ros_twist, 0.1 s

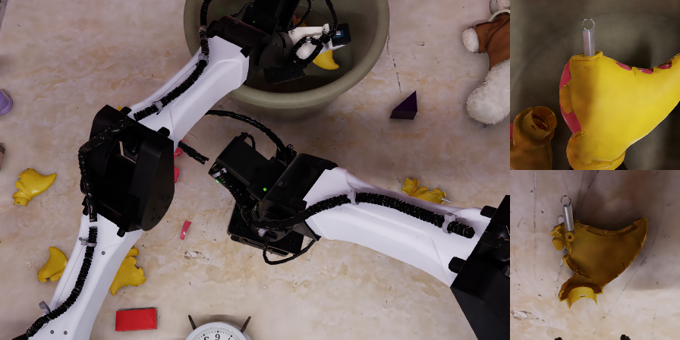R 222 34 56, 6 25 -97, -23 -94 -26, 36. L 559 -29 41, 50 -33 -80, -87 -20 -45, 21. Camera -7 -1 850, 39 4 -92, 2 -100 -4

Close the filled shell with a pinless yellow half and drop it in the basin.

right_twist: {linear: {x: 0.000, y: 0.000, z: 0.000}, angular: {x: -0.03, y: 0.02, z: 0.00}}
right_gripper: {position: 0.037}
left_twist: {linear: {x: 0.004, y: 0.001, z: 0.013}, angular: {x: 0.00, y: 0.00, z: 0.00}}
left_gripper: {position: 0.015}
